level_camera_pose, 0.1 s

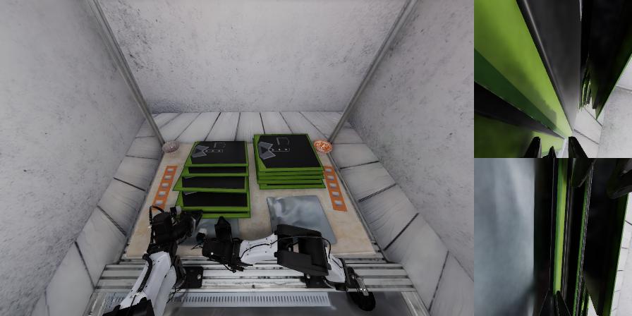R -78 757 276, -21 35 91, -4 -94 35, 4. L -178 735 292, 55 42 72, 18 -90 38, 21. Camera 801, 0 75 66, 100 1 0
R480689319479535591496406535004 L455684323555542572518410538021

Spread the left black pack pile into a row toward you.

R480689319479535591496406535000 L455683323554542573519409538022
